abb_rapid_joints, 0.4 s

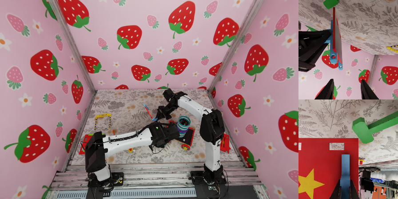R joints 29 118 102 -64 -37 87, 332 -10 137, -16 61 -78, -85 -49 -21, 12. L joints -70 97 84 -65 -55 83, 245 38 213, 81 18 -56, -40 87 -30, 40. Camera -132 66 863, 67 -2 -74, -2 -100 1
T_ROB_R: MoveAbsJ [29.0,118.1,102.1,-63.8,-37.3,87.1], vmax, fine, tool0;
T_ROB_R: g_MoveTo 11.9;
T_ROB_L: MoveAbsJ [-70.2,96.7,83.6,-64.9,-54.7,82.8], vmax, fine, tool0;
T_ROB_L: g_MoveTo 39.9;

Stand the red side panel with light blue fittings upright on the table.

T_ROB_R: MoveAbsJ [31.5,115.1,97.8,-59.0,-42.0,94.1], vmax, fine, tool0;
T_ROB_R: g_MoveTo 0.0;
T_ROB_L: MoveAbsJ [-71.0,97.3,84.0,-65.7,-57.9,83.3], vmax, fine, tool0;
T_ROB_L: g_MoveTo 38.6;
